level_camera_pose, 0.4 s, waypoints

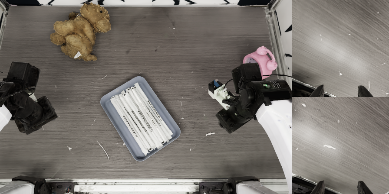R 256 714 165, 0 100 -1, 84 1 54, 40. L -311 721 164, 0 100 -2, 84 1 55, 40. Camera 843, 0 95 32, 100 0 0
R564679291500600499584501554040 L422680291500600498584501555040

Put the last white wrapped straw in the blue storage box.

R565680290500600498583501555040
